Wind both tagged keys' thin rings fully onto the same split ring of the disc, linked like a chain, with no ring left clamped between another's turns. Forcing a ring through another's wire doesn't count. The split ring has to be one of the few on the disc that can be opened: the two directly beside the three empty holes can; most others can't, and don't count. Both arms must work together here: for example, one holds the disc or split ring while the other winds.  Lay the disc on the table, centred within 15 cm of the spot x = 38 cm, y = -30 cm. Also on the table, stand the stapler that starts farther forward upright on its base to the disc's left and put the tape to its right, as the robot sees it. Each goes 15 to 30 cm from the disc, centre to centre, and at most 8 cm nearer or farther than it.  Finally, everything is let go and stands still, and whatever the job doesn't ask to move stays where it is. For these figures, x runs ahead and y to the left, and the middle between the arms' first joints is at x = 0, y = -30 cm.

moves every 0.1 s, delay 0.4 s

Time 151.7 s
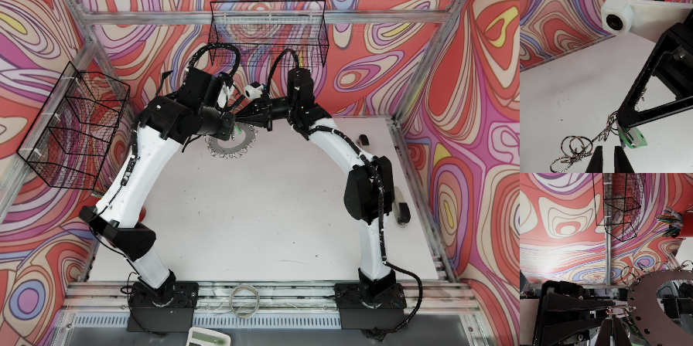C556 R480644393403502475502600500002 L474644388524572565592505462008

hold
hold
L500499501501506501500
L499499502502512502500
L499498502502517503500
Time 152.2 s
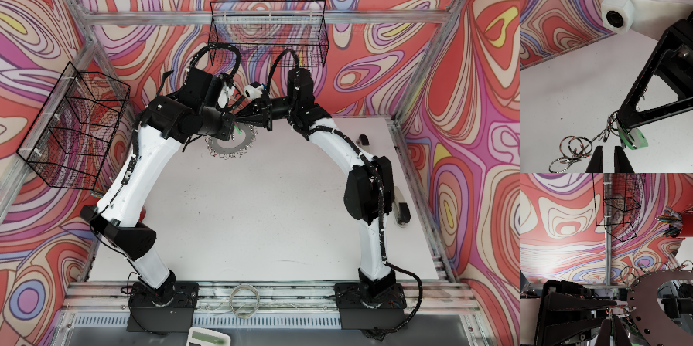C556 R480644393403502475502600500002 L474644388523573564592504462008

L501498502503520504500
L504498501503520504500
L506497500504519504500
L507497500503514502500
L507498500503510501500
L506499501502506501500
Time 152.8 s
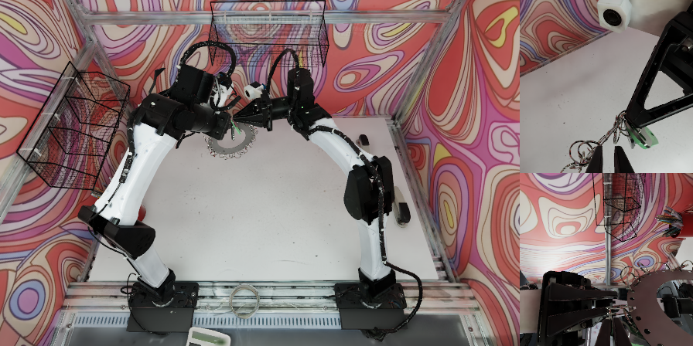C556 R480644393403502475502600500002 L472645389529574561587506451008

L505499503502504500500
L505500504502503500500
L505501504502503500500
L505501505502503500500
L505502505502502500500
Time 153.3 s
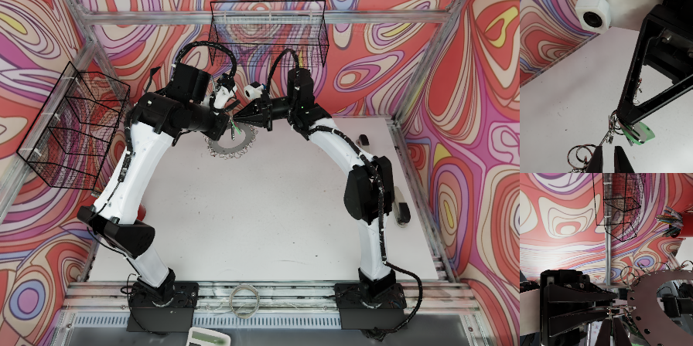C556 R480644393403502475502600500002 L473645389534574558581509441008

L505503505
L504503504
L504503503
L504503503
L504503503
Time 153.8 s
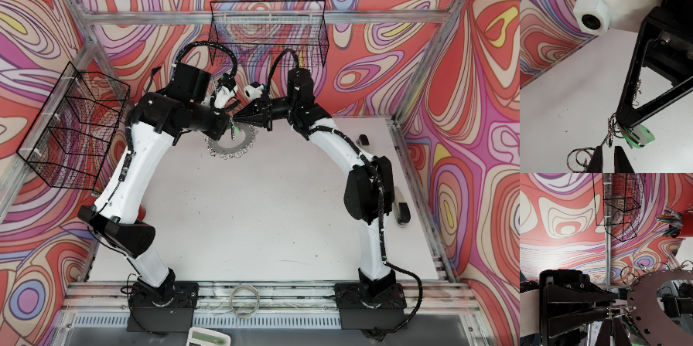C556 R480644393403502475502600500002 L474645390535573559580510441008

L503502502
L503501501
L502500500
hold
hold
